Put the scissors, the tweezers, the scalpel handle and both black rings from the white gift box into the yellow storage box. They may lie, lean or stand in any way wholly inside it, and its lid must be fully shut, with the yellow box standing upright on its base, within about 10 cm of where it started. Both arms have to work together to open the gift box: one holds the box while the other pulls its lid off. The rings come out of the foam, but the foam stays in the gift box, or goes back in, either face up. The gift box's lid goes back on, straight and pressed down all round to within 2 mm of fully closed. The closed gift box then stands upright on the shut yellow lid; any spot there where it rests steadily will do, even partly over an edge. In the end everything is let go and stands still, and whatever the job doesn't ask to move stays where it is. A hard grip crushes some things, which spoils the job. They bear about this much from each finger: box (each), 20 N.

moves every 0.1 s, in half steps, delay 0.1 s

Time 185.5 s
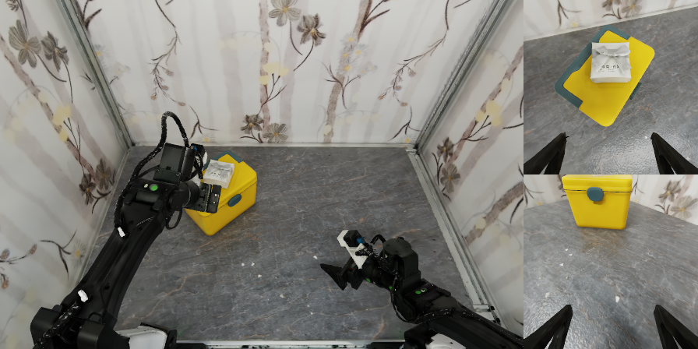C550 R548696343433545559565498576088 L459664370515579560597501475091

hold
hold
hold
hold
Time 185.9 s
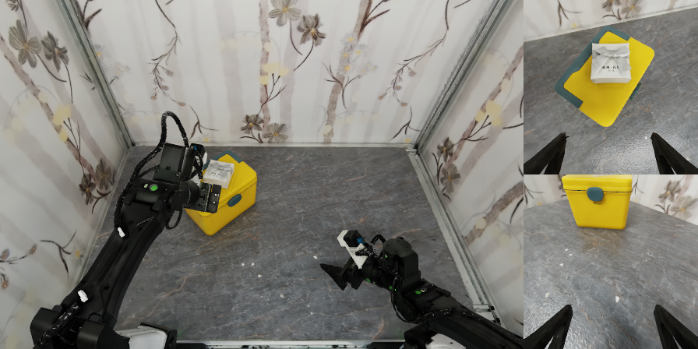C550 R548696343433545559565498576088 L459663370515578560597501475091

hold
hold
hold
hold
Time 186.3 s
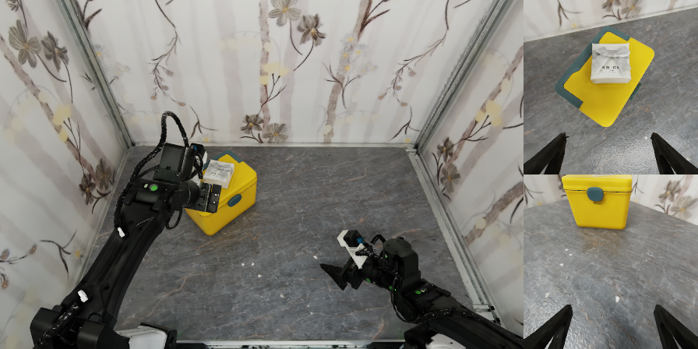C550 R548696343433545559565498576088 L459663370515578560597501475091

done
